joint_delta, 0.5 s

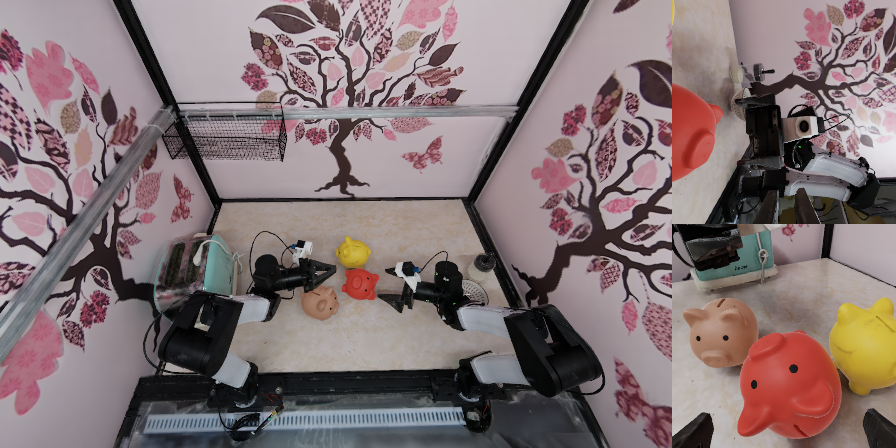R joints 15 78 17 38 -51 -17, 260 -100 127, 37 89 -26, 92 -38 -2, 89. L joints -17 88 25 64 61 -87, 269 65 198, 20 -98 -1, -7 -2 100, 9. Camera -135 62 883, 65 -1 -76, -2 -100 0

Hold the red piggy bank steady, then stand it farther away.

R487540468555487244501 L500500500500500500499
